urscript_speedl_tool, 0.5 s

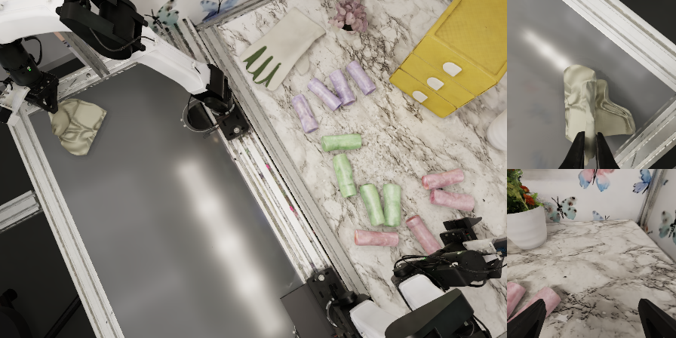R 535 782 9, 89 27 37, 39 -1 -92, 86. L -496 760 325, 1 94 -35, -92 15 37, 9. Camera 881, 0 98 22, 100 0 0

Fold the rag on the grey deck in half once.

speedl(in_tool([0.000, 0.000, 0.000, 0.00, 0.00, 0.00]), a=5) # right
rq_move(0) # right
speedl(in_tool([-0.011, 0.050, 0.028, 0.11, -0.01, 0.05]), a=5) # left
rq_move(255) # left
